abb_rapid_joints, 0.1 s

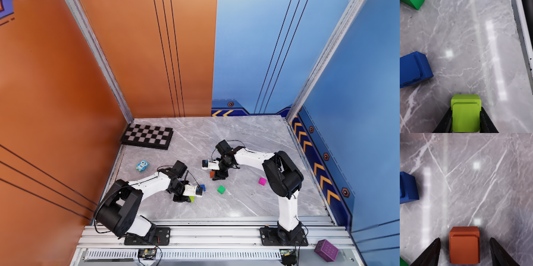R joints 35 117 75 -33 -24 -52, 305 -10 17, -3 46 -89, 100 1 -3, 61. L joints -29 85 37 -34 26 69, 172 123 20, -10 -45 -89, -99 17 2, 31. Camera -121 59 900, 64 1 -77, 1 -100 -1
T_ROB_R: MoveAbsJ [35.4,117.2,74.7,-33.3,-23.8,-52.5], vmax, fine, tool0;
T_ROB_R: g_MoveTo 60.8;
T_ROB_L: MoveAbsJ [-29.1,84.6,37.0,-33.6,26.1,68.6], vmax, fine, tool0;
T_ROB_L: g_MoveTo 30.7;

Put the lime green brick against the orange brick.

T_ROB_R: MoveAbsJ [35.7,117.0,74.9,-32.8,-23.2,-52.1], vmax, fine, tool0;
T_ROB_R: g_MoveTo 62.1;
T_ROB_L: g_MoveTo 18.9;
